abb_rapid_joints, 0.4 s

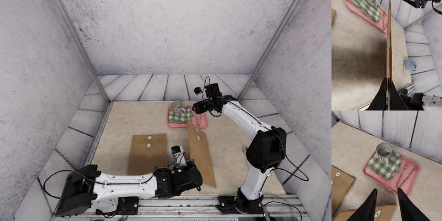R joints 18 111 100 -41 -9 -7, 486 -132 203, 55 33 -77, 46 -88 -4, 40. L joints -81 84 51 -9 -36 -82, 159 -63 168, 68 -51 -54, -1 -73 68, 1. Camera -61 60 802, 66 0 -75, 0 -100 -1
T_ROB_R: MoveAbsJ [17.6,110.5,99.7,-40.9,-9.0,-7.4], vmax, fine, tool0;
T_ROB_R: g_MoveTo 39.8;
T_ROB_L: MoveAbsJ [-80.9,83.6,50.7,-9.0,-35.7,-81.6], vmax, fine, tool0;
T_ROB_L: g_MoveTo 0.8;

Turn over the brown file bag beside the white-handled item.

T_ROB_R: MoveAbsJ [14.7,123.9,95.1,-18.6,-20.8,-20.0], vmax, fine, tool0;
T_ROB_R: g_MoveTo 41.6;
T_ROB_L: MoveAbsJ [-79.2,92.7,24.1,46.7,-30.4,-85.7], vmax, fine, tool0;
T_ROB_L: g_MoveTo 0.0;
